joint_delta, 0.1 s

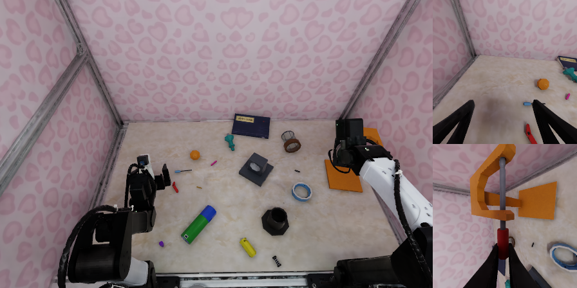R joints 3 81 69 -36 28 99, 384 -365 228, 61 -44 -66, -70 11 -71, 15. L joints 3 85 19 49 -1 -2, 385 327 121, 95 7 -29, 9 -100 4, 93. Camera -108 85 871, 63 -1 -78, -1 -100 0

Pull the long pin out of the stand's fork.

R524508510491508520485
